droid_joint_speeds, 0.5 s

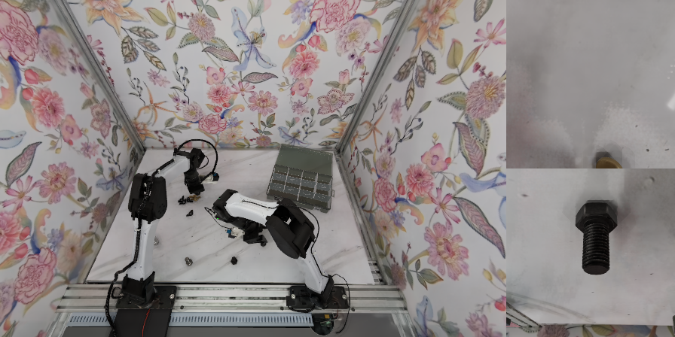R joints 55 120 90 -92 20 -29, 202 -115 95, -2 -60 -80, 100 -3 -1, 56. L joints -14 136 110 -66 1 52, 438 199 26, -2 0 -100, -91 -41 1, 3. Camera -135 -69 899, 64 0 -77, 0 -100 0

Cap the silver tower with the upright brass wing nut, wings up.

[0.00, 0.00, 0.00, 0.00, 0.00, 0.00, 0.41, 0.01, 0.01, 0.23, -0.23, 0.01, 0.01, 1.00]
